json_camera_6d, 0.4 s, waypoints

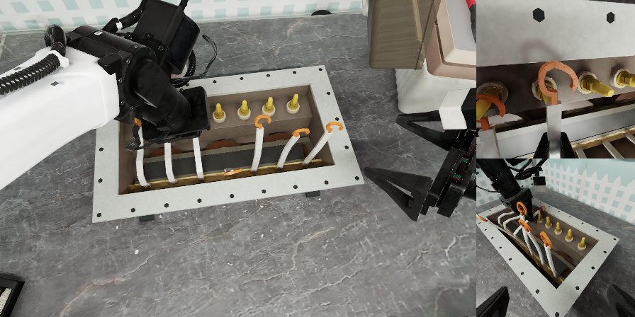R 201 -16 403, -76 -36 55, 60 -72 36, 93. L -78 -50 537, 20 18 96, 97 -18 -17, 10. Camera 565, 1 -42 -91
{"right": {"position": [0.201, -0.016, 0.403], "rotation": [-0.264, -0.595, -0.759, 0.599, -0.718, 0.355], "gripper": 0.093}, "left": {"position": [-0.078, -0.050, 0.537], "rotation": [-0.139, -0.968, 0.208, 0.971, -0.175, -0.166], "gripper": 0.010}}

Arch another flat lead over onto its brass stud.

{"right": {"position": [0.201, -0.015, 0.403], "rotation": [-0.263, -0.596, -0.758, 0.598, -0.718, 0.356], "gripper": 0.093}, "left": {"position": [-0.080, -0.045, 0.530], "rotation": [-0.158, -0.954, 0.255, 0.967, -0.202, -0.155], "gripper": 0.000}}
